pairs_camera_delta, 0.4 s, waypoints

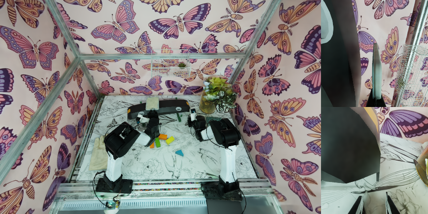R 246 72 1068, -13 -50 86, 97 -25 0, 33. L -54 15 918, -10 -78 62, -7 -62 -78, 3. Camera 898, 1 -63 -77

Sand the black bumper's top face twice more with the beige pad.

R: position x=+3 y=-3 z=+2 rotation rx=+0.2 ry=+1.2 rz=-0.2 grip=-1 | L: position x=+0 y=+5 z=+8 rotation rx=-1.5 ry=-1.5 rz=+0.7 grip=-3
